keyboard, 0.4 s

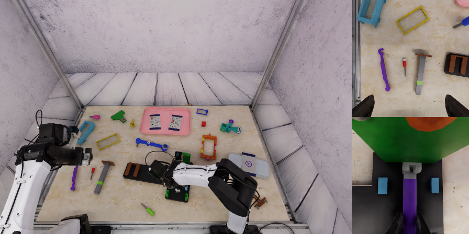R 14 857 373, 18 87 46, 98 -12 -17, 16. L -402 680 381, -1 89 45, 100 1 0, 90. Camera 892, 0 75 66, 100 0 0

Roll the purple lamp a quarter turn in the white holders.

R> a3 w2 k2 l12 x16
